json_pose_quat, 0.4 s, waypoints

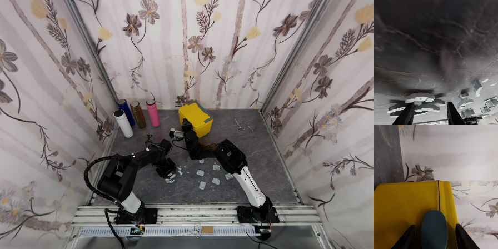R 518 63 122, 98 19 1, -1 0 100, 50. L 207 143 22, -14 -36 -92, 63 -75 19, 41. Camera -131 62 897, 63 -1 -77, -1 -100 1
{"right": {"position": [0.518, 0.063, 0.122], "rotation": [0.451, 0.448, 0.545, 0.547], "gripper": 0.050}, "left": {"position": [0.207, 0.143, 0.022], "rotation": [0.148, 0.926, 0.321, -0.129], "gripper": 0.041}}

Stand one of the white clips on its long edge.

{"right": {"rotation": [0.451, 0.447, 0.545, 0.547]}, "left": {"position": [0.205, 0.144, 0.023], "rotation": [0.149, 0.928, 0.318, -0.125], "gripper": 0.040}}
